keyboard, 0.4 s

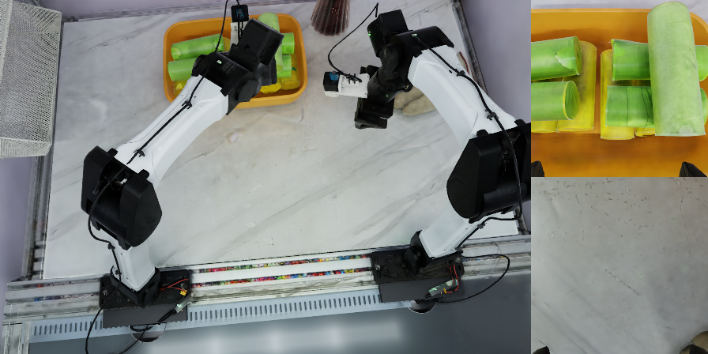R 206 787 406, -18 98 5, 18 -2 98, 77. L -53 721 479, -5 74 67, 100 0 8, 79. Camera 909, -1 95 30, 100 1 0

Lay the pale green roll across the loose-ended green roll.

L> a10 f3 s20 k1
